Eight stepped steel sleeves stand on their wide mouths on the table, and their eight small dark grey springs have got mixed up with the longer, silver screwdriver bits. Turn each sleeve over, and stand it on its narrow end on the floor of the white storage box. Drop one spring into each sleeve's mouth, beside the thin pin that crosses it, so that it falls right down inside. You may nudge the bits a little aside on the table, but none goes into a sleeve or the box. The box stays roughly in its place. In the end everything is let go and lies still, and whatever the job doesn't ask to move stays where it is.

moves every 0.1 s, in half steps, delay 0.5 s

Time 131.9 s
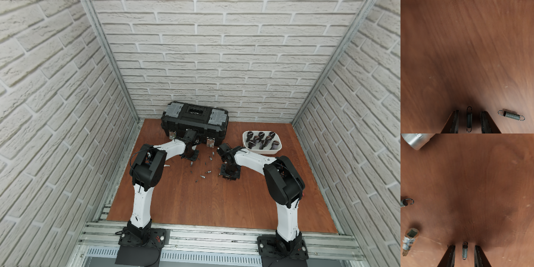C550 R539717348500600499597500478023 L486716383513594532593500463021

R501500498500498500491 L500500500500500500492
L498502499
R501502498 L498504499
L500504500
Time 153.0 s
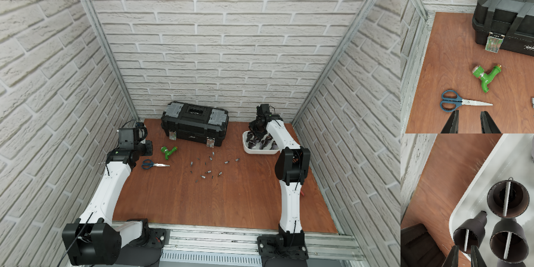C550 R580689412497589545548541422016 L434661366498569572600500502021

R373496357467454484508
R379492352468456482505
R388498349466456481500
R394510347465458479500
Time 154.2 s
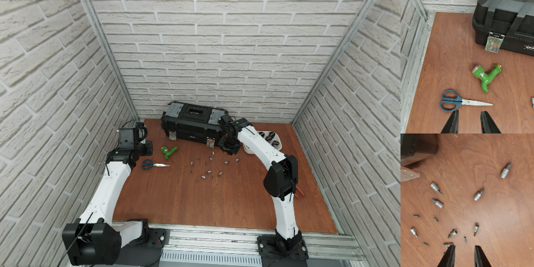C550 R528685366494599512587511453023 L434661366498569572600500502021

R508606490492500493500
R510568491492500493500
R514550486492500493500
R514542486491500490500
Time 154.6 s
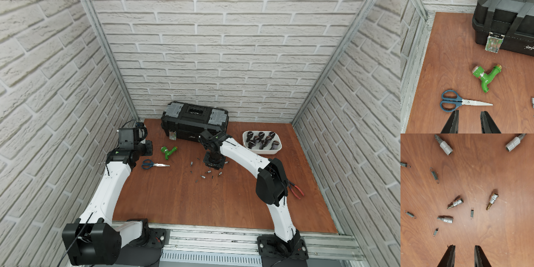C550 R514699351496600503595505468023 L434661366498569572600500502021

R514540484491500490500
R516538485491500490500
R516538485491500490500
R518538485491500490500
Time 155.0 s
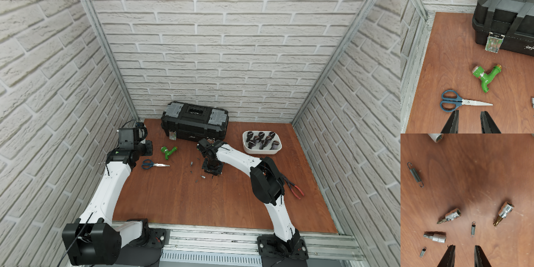C550 R514708351497600503595504468023 L434661366498569572600500502021

R516538485491500490500
R516534486491500490500
R510522491494500494500
R508508496
R505498498
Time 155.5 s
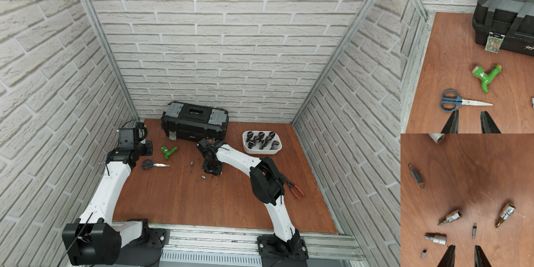C550 R514709351497600503595504468023 L434661366498569572600500502021

R503496499
R503496499
R503496499
R503496499
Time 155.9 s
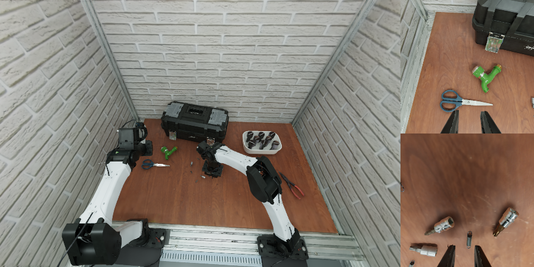C550 R515713350500600499595500468023 L434661366498569572600500502021

R503496499
R503496499
R500496500
R500496500
R499494502
R499494502
R497498503
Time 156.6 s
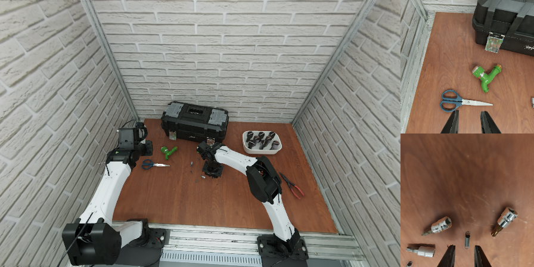C550 R516714350501600499595499468023 L434661366498569572600500502021

R496502505503498503500
R496512505
R495522507
R495518507
R495514507503498503500
R496510505
R495504509
R495502509
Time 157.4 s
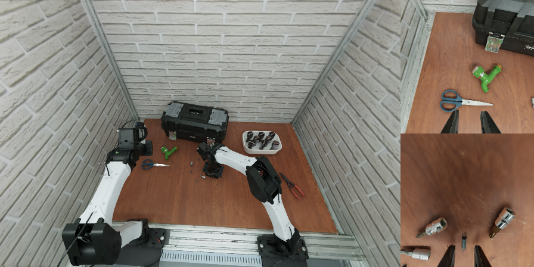C550 R517715349502600498595498468023 L434661366498569572600500502021

R495502509
R495502509
R495502507
R496502505
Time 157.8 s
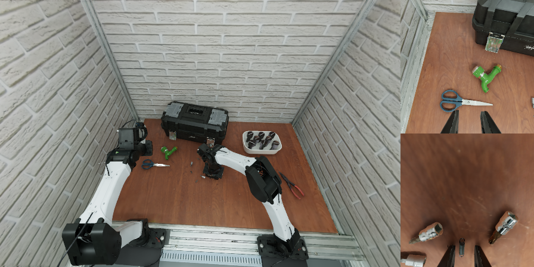C550 R517717349501600498595498468023 L434661366498569572600500502021

R499502504
hold
hold
hold
hold
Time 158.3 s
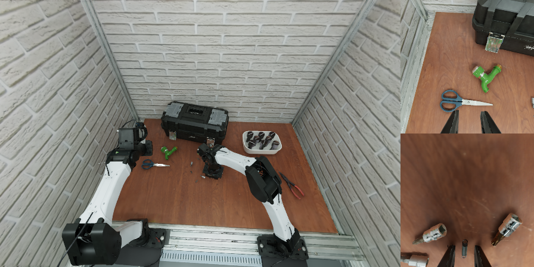C550 R516717349500600499595499469023 L434661366498569572600500502021

hold
R501502498498500499477
R501502498498500499477
R501502498498500499491
hold
R501504498
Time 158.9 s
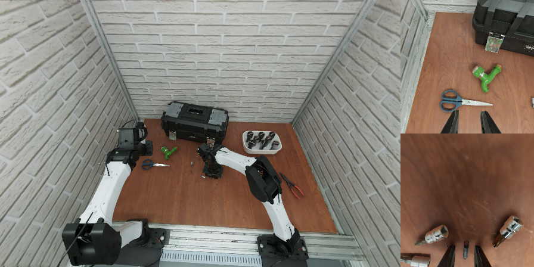C550 R516717350500600500595500469023 L434661366498569572600500502021

R498504499
R505484491495500496497
R512462483492500493497
R516422478490500492497
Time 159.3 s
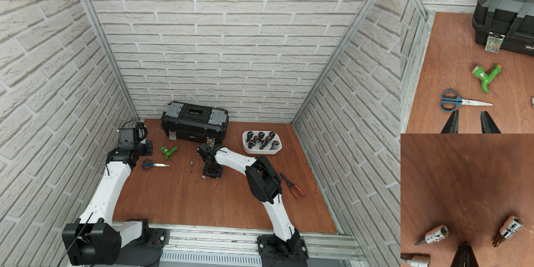C550 R516717350500600499595500469004 L434661366498569572600500502021

R519388477490500492497
R541354498498506495497
R564332517504512499497
R604336554518522504497
R630344583529528508497
R647386600535532510497
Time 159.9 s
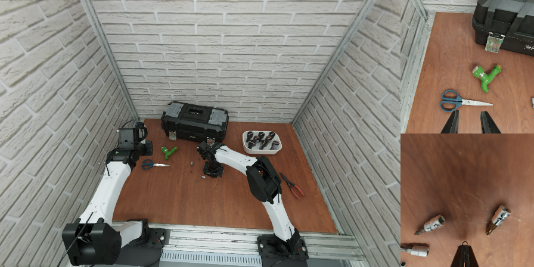C550 R517710349503600496595496469004 L434661366498569572600500502021

R649424607537532509497
R646456601535532508497
R645472599533532508497
R645476599534532506497
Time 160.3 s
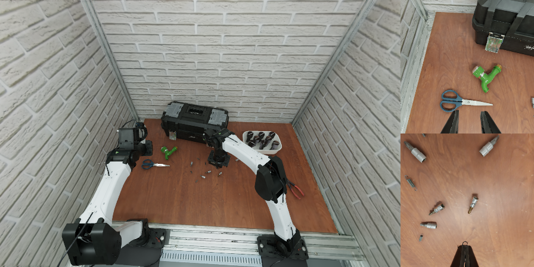C550 R529689358500600501591500459004 L434661366498569572600500502021

R644470601536532507497
R644468601536532507497
R643472600534532506497
R640484612536532507497
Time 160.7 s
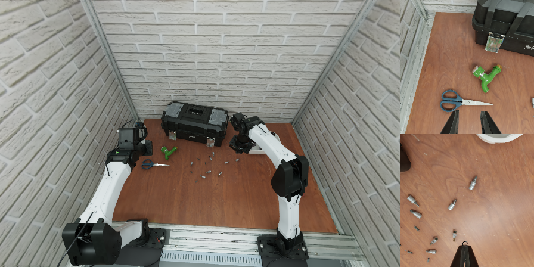C550 R556683373499599513580508440004 L434661366498569572600500502021

R639502622536532507497
R609518599528526506497
R582522574522520504497
R537508545516510504497
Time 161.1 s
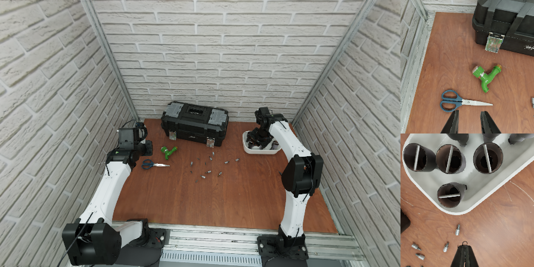C550 R582681386501597525565518426004 L434661366498569572600500502021

R507490532514504503497
R495480526512500502497
R494480523512500502497
R492490527512500502497
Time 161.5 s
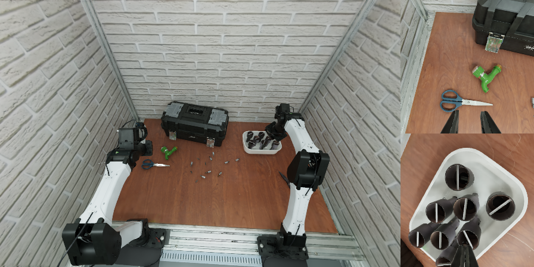C550 R605686399506594534551526418004 L434661366498569572600500502021

R492500529515500501497
R494514530515500501497
R493530525512500502497
R493524514508500503497
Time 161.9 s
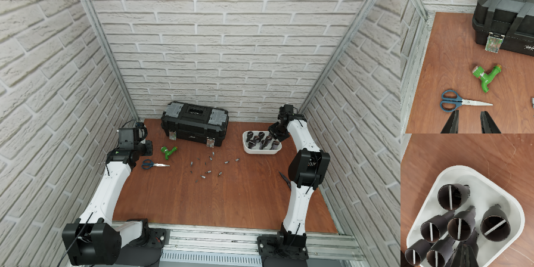C550 R607686400506593535550528418004 L434661366498569572600500502021

R490510511506500502497
R491498514508500501497
R491494514508500501497
R491494512506502500497
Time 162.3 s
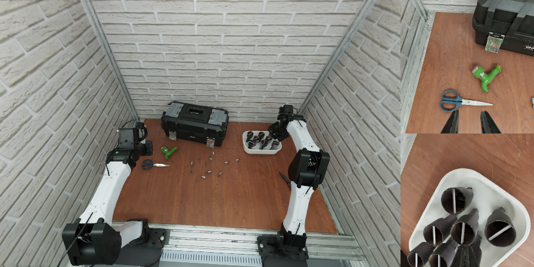C550 R607690401505593536550529418004 L434661366498569572600500502021

R493492512506502500497
R493492512508502501497
R494492511508502501497
R494494511506502500497
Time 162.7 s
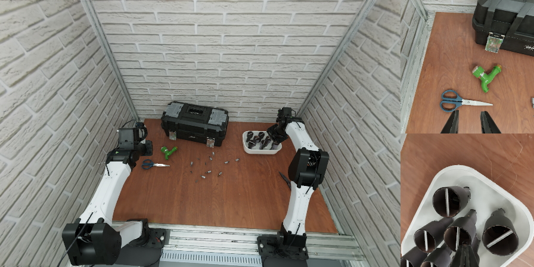C550 R607692401505593536550529418004 L434661366498569572600500502021

R495490507
R495488507
R496488505
R499490504
R499490502
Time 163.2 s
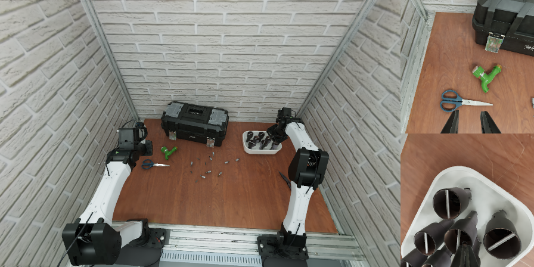C550 R607693402505593537549530418004 L434661366498569572600500502021

R500490500
R502490501
R502490501
R502490501
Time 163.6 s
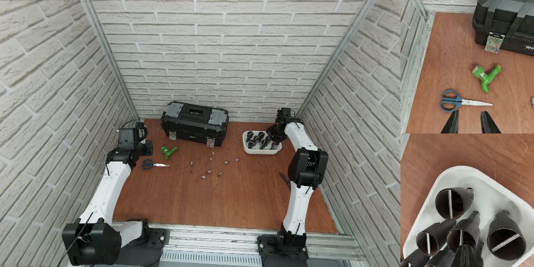C550 R606693403505592538549531418004 L434661366498569572600500502021

R500492500
R500490500
R500492500
R500492500
R500492500
R500494500
R500496500
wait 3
R500500500500498500514
R500500500500498500513
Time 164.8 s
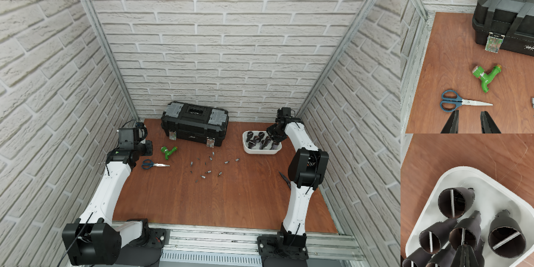C550 R606691403505592539549531419004 L434661366498569572600500502021

R500502500499500502510
hold
R499488491495500502500
R500474483490500503500
R490466481491500501500
R480470480493500502500
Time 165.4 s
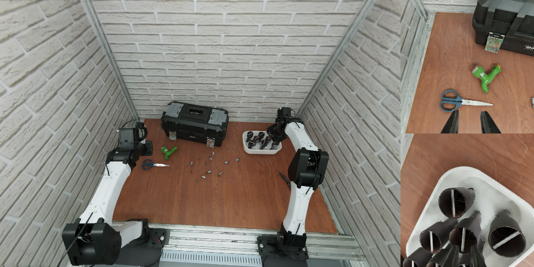C550 R606691403505592539549531419016 L434661366498569572600500502021

R435496455487498502500
R396504435483496500500
R359508413478494501508
R344510401475494499508
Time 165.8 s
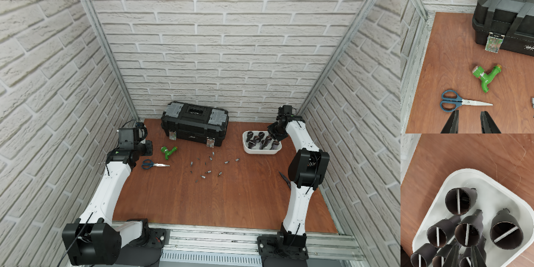C550 R606685403506591541549533419016 L434661366498569572600500502021

R348518396473496499505
R356528393469498497500
R362530389467498497500
R364528387467498497500
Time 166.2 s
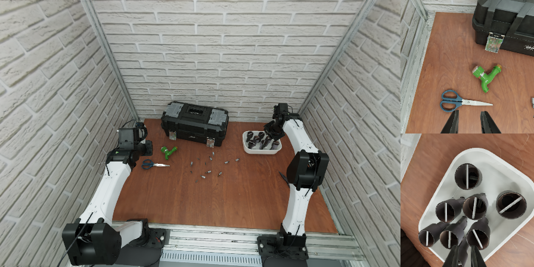C550 R592682397504593536553529420019 L434661366498569572600500502021

R365526385468498495500
R367524386468498495500
R368518389469498493500
R368516395467498490500
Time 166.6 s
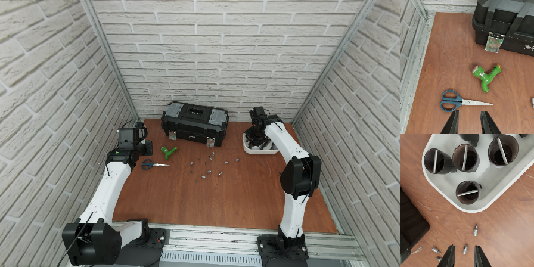C550 R563681383500596528560522423023 L434661366498569572600500502021

R364542400465498490500
R364568398462496486500
R361604401462496488500
R357624408467494490500
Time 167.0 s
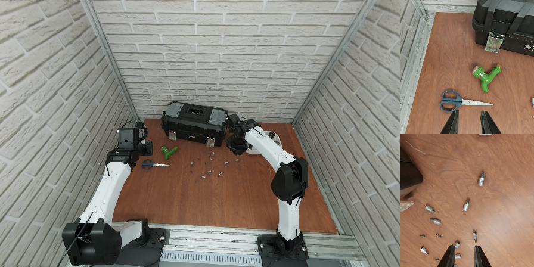C550 R537680367498598519566516427023 L434661366498569572600500502021

R381646436477496494500
R405658462484496496500
R455650484489502496500
R488644498489504494500
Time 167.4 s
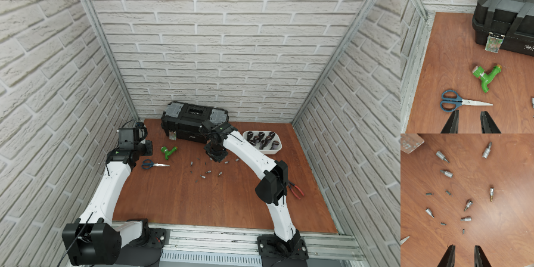C550 R506682353495599510573511433023 L434661366498569572600500502021

R513620492487504489500
R522594487486504486500
R522570487488504487500
R524562487488504487500
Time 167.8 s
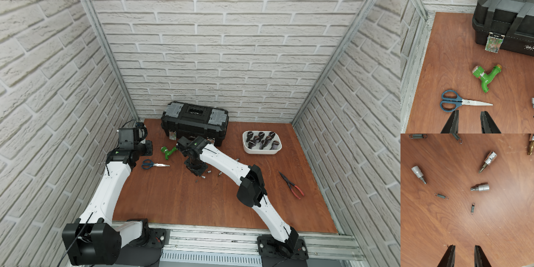C550 R491697345494600506577508436023 L434661366498569572600500502021

R524558487488504487500
R524556487488504487500
R524554487488504487500
R524554487486504486500
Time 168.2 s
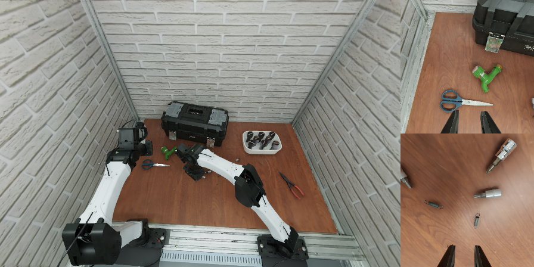C550 R491706345495600504577507436023 L434661366498569572600500502021

R521548488488504487500
R519538490489502490500
R513516492494502494500
R506498494
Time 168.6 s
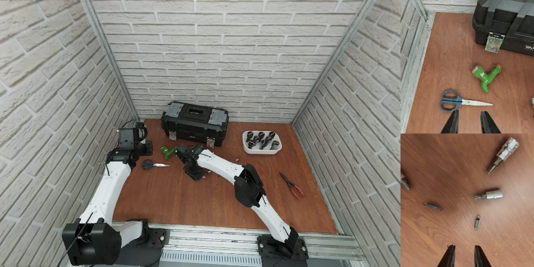C550 R491707345495600504577507436023 L434661366498569572600500502021

R503494497
R501494498
R498494499
R498494499
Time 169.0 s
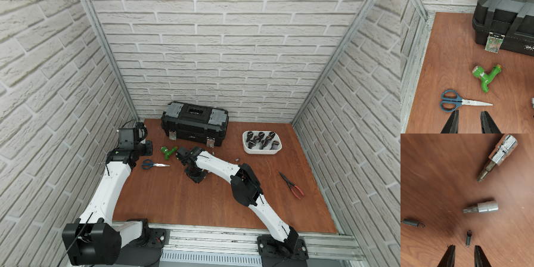C550 R493714344500600499576499435023 L434661366498569572600500502021

R497494501
R497494501
R497494501
R497494501
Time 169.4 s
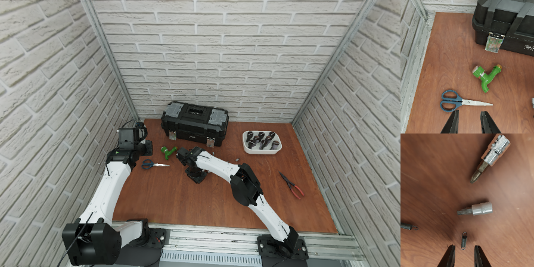C550 R494714343501600498576498434023 L434661366498569572600500502021

R497494501
R497494501
R495498502
R494502504503502503500
R492512505503504503500
R490522509503506503500
R494520506
R497520503500502500500
R500518500
R499514502
R499514502
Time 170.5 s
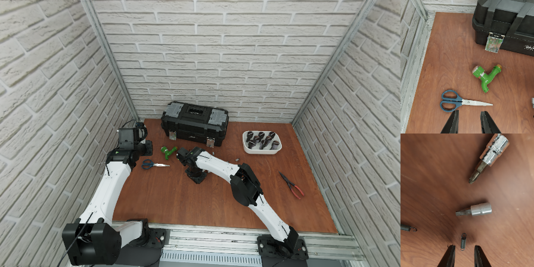C550 R494714343501600499575499433023 L434661366498569572600500502021

R497514501
R497514501
R497514501
R497514501
